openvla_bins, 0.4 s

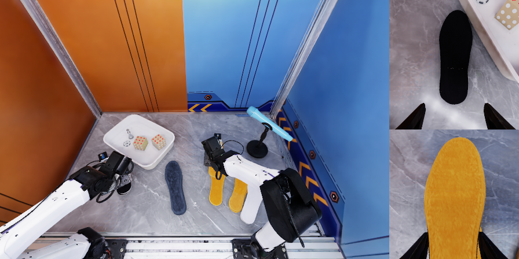R 99 139 817, 5 8 100, 100 5 -5, 58. L -326 211 703, -26 23 94, 86 -39 33, 76. Camera 788, -1 -65 -76

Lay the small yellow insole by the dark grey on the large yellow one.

127 166 103 128 135 133 47 128 128 128 128 128 128 212
